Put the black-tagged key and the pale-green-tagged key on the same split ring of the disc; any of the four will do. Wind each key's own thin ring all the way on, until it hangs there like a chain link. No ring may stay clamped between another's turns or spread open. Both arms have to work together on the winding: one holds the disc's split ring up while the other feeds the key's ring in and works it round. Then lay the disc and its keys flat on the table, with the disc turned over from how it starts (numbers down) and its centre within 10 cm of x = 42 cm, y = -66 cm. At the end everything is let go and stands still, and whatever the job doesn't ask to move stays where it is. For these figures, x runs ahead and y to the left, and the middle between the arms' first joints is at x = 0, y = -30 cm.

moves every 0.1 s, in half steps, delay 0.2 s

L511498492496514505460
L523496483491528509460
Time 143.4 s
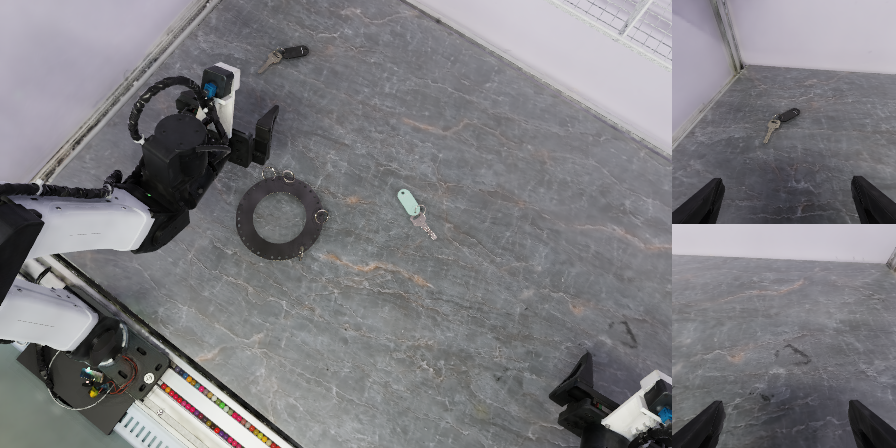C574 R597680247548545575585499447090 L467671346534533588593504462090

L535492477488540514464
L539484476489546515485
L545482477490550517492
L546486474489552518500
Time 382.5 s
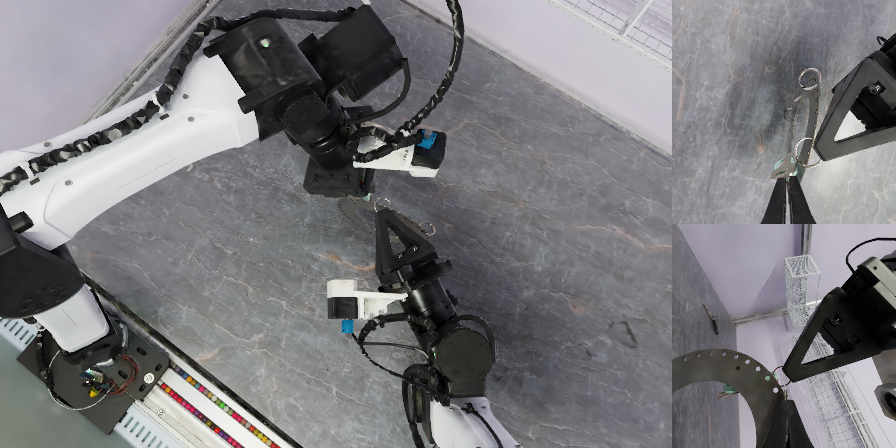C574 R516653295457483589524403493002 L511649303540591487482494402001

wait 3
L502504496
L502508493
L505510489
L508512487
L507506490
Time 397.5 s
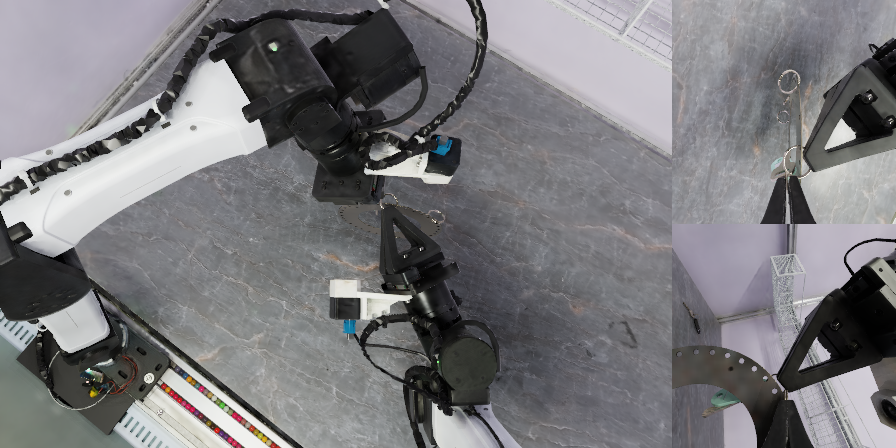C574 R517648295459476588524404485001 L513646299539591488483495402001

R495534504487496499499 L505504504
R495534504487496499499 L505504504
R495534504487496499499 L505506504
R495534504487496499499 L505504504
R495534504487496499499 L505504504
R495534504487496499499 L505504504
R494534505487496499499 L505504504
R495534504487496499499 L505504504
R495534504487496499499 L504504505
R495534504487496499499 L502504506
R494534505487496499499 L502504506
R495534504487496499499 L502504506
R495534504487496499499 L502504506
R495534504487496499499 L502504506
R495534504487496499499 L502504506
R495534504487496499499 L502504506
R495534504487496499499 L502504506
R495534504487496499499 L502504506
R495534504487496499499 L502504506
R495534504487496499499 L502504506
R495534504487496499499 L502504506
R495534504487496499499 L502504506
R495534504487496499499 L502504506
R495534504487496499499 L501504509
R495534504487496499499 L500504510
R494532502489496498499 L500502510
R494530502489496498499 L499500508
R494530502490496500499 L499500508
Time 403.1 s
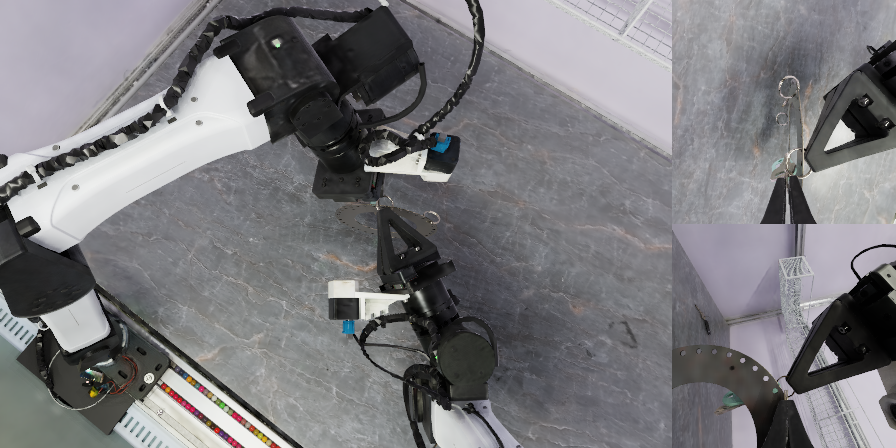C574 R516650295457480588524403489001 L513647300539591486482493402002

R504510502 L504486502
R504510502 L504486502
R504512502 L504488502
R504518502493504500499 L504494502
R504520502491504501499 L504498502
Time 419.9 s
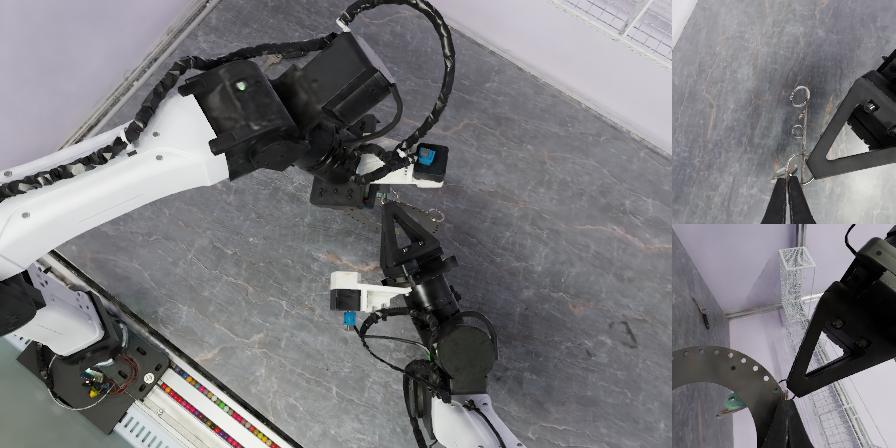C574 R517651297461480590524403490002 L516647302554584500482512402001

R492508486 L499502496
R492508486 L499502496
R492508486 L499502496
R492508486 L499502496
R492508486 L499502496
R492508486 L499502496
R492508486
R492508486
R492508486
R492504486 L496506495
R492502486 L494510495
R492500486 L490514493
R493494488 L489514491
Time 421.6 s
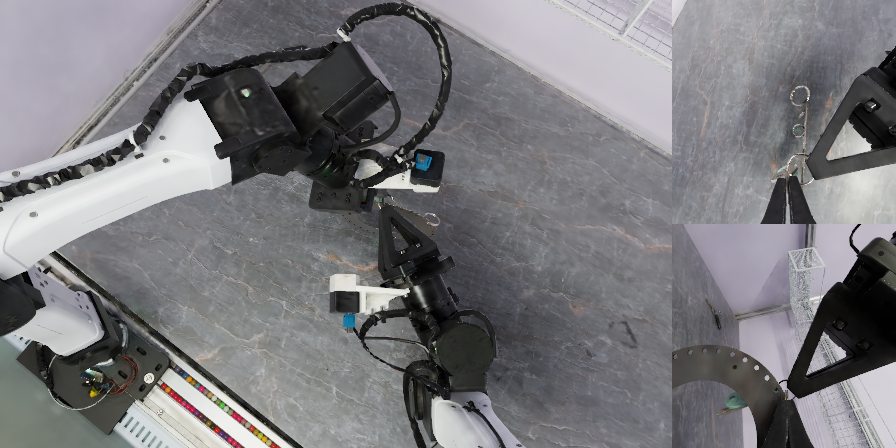C574 R517654297459485590524403495002 L515651302553585500482511402001

R499464488511498502499 L487494489
R499464488511500502499 L487494489
R499464488511500502499 L487494489
R499464488511500502499 L489494491
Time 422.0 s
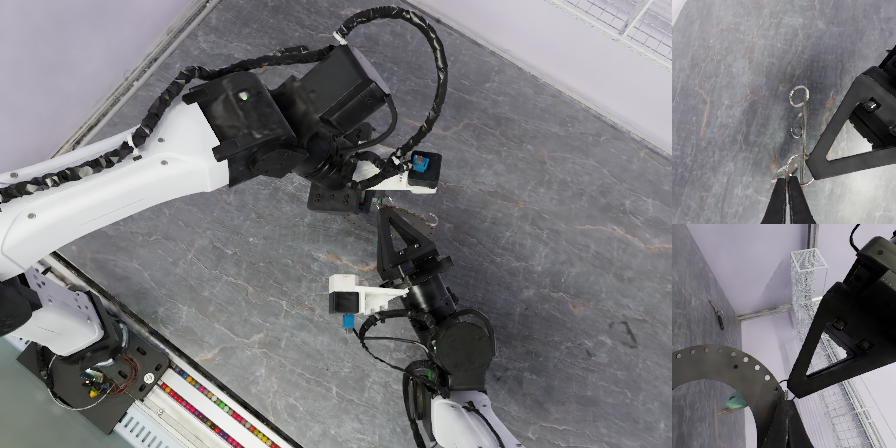C574 R516654297458486590523403496002 L515651302553585500482511402001

R500466490511500502499 L490496493
R504470492510500500499 L492500496
R504480495508500501499 L493506498
R503484498506502501499 L494508499
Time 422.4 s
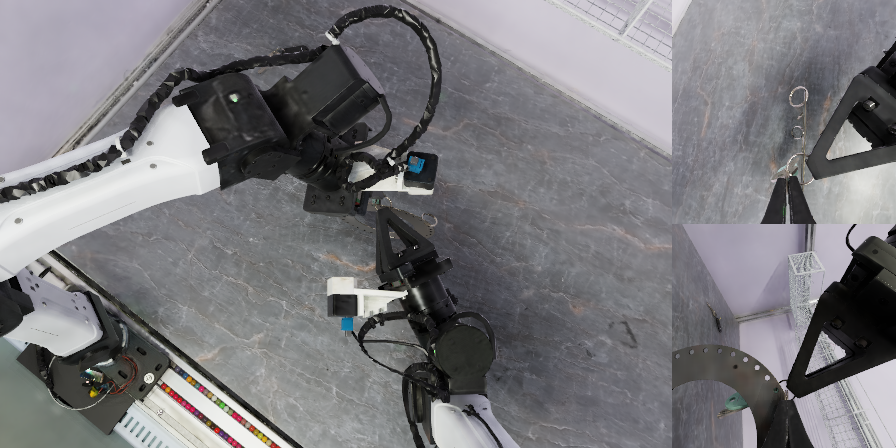C574 R516653296458485589523403495002 L514650301554584500482511402001

R504484499506502501499 L496508501
R504484499506502501499 L496508501
R504484499506502501499 L496508501
R504484499506502501499 L496508501
R504486499506502501499 L496508501
R504486499506502501499 L496508501
R503486500 L496508501
R503486500 L496508501
R503486500 L496508501
R503486500 L496508501
R503488500 L496508501
R503488500 L496508501
R503488500 L496508501
R503488500 L496508501
R503488500 L496508501
R503488500 L496506501
R502490499 L496506501
R500490500 L496506501
R501490502 L495508496
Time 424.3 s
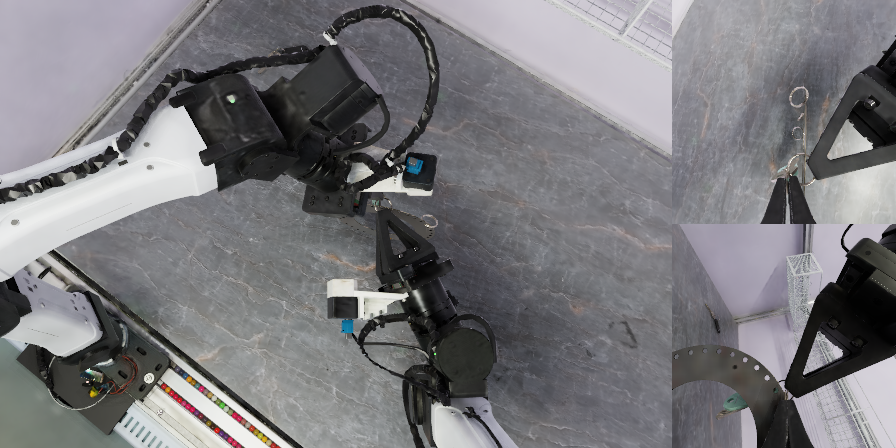C574 R516652295457484589524403494002 L514649301555583500482512402001

R502488503 L491512487494502505499
R502488503 L491512484494502505499
R502488503 L491512484494502505499
R502488503 L491510484494502505499
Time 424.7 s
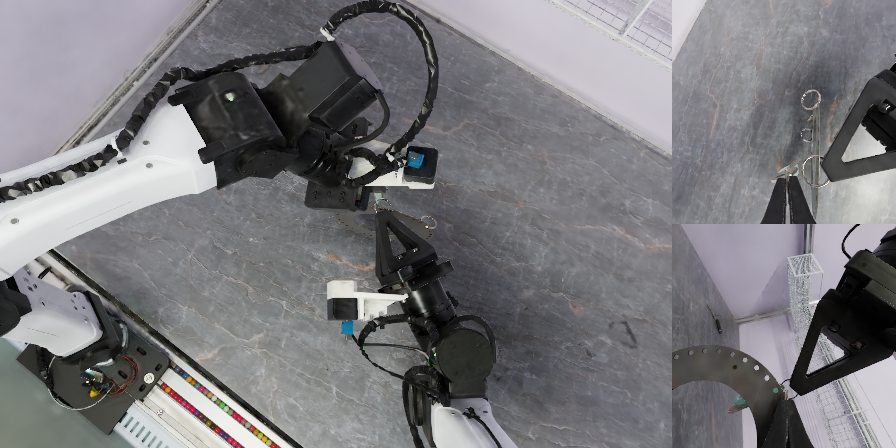C574 R516653295457485589524403495002 L514649302557582502483514402001

R502488503 L492508486494502505499
R502488503 L495506489495502504499
R501488502 L497504492
R501488502 L499502496
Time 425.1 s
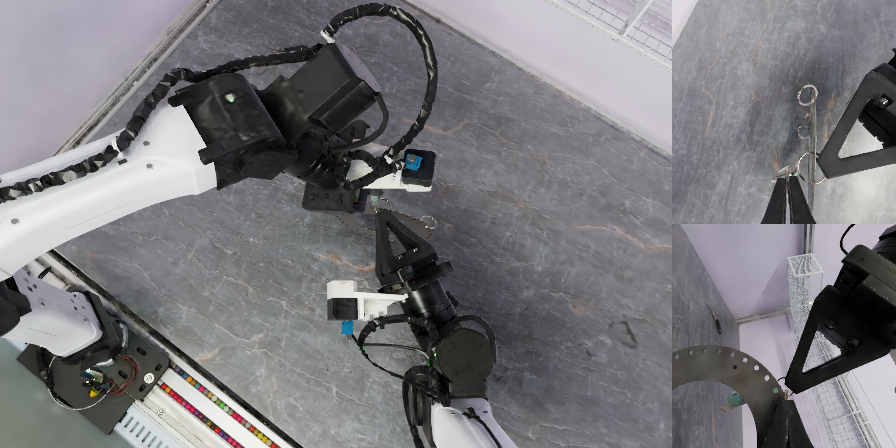C574 R516653295457485589524403495002 L513650302555583501483513402001

R501490502
R501490502
R503492500
R503496500
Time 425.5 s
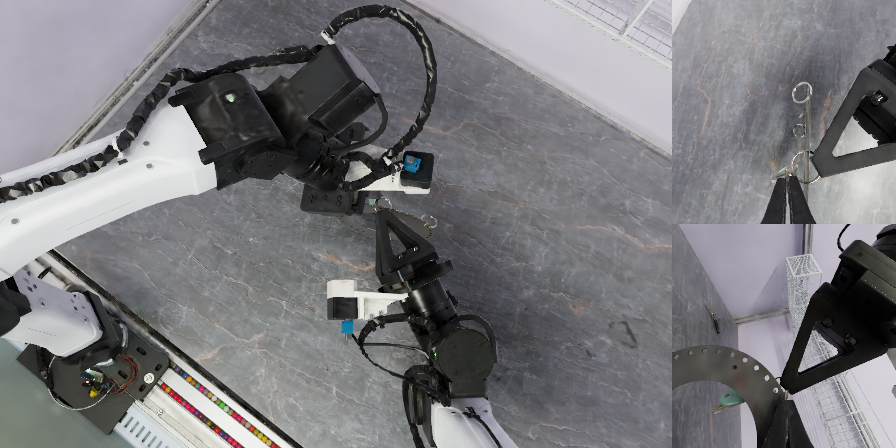C574 R516652295457484589524403494002 L513650301555584500482511402001

hold
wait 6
L497498500500498507499
L496496498501496514499
L496494501501494522499
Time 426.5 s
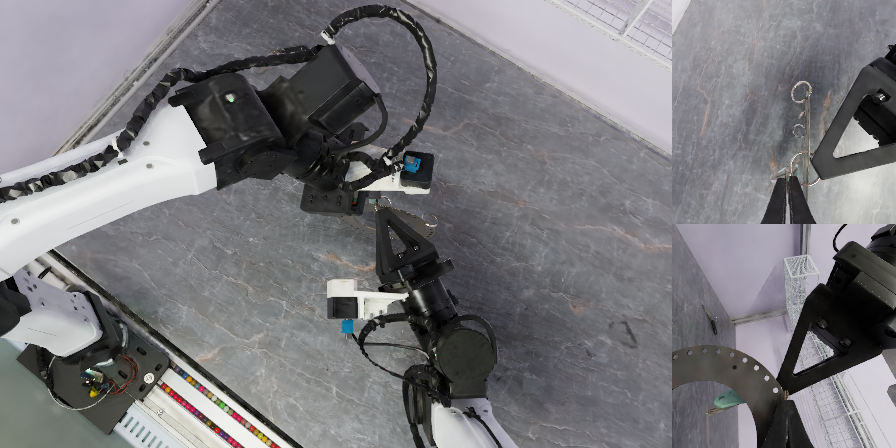C574 R516651295457483589524403493002 L513650301554584500482511402001

L500494503503492525499
L495506504501490529499
R500506500 L491512504501490532499
R500506500 L491512504502490526499
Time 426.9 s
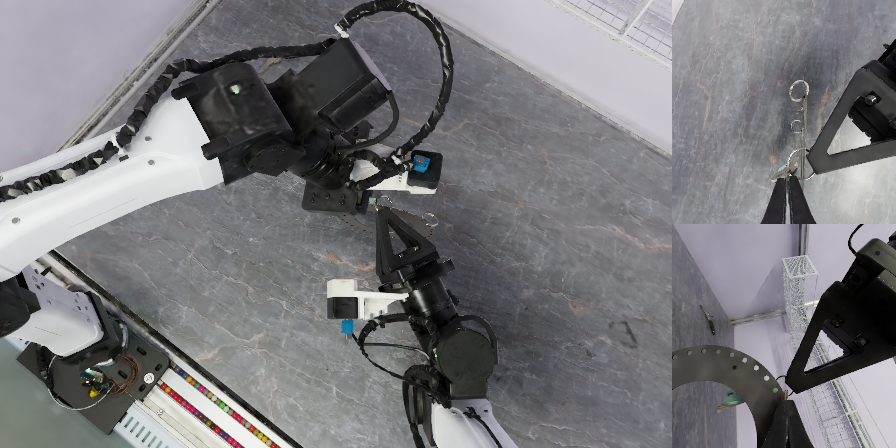C574 R516650295457482589524403492002 L513647300549587501482511402001

R500506500 L492514506501492519499
R500506500 L492514506502494513499
R500506500 L495512506501494509499
R500506500 L500510507500496507499
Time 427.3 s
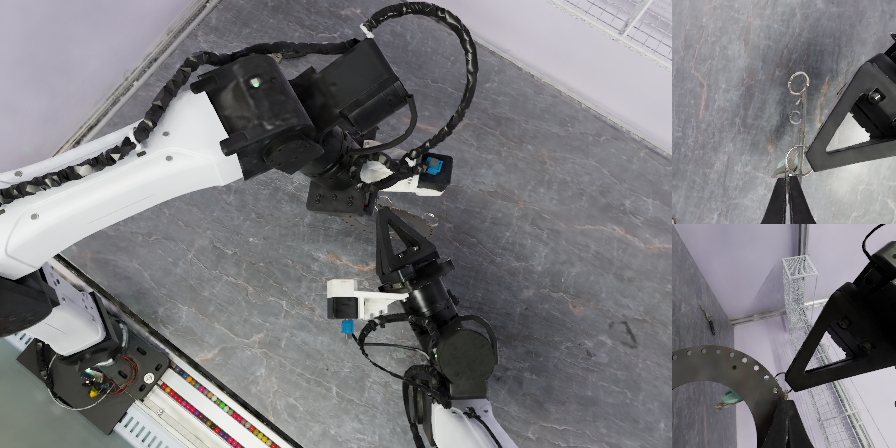C574 R516650295457482589524403492002 L512647300541591502484509402001

R500506500 L503508508502496506499
R500506500 L504508505
R500506500 L502506503
R501506502
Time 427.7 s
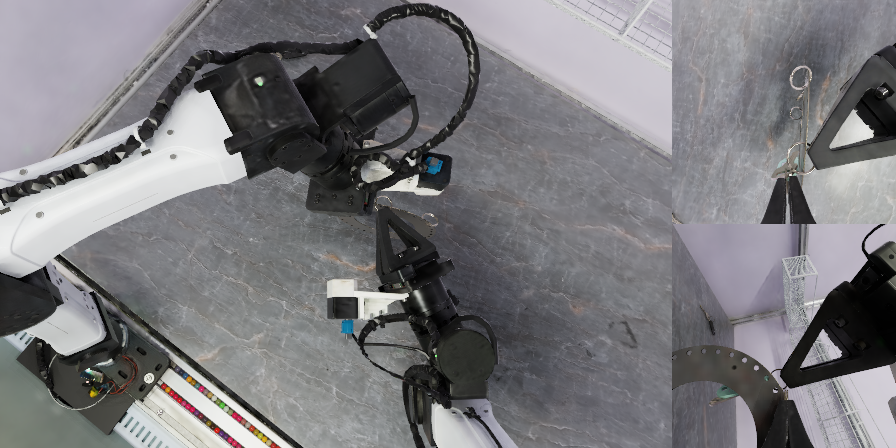C574 R516650295457482589524403492002 L511648300538592503485509402001

R501506502
R500504500
R500504500
R500504500
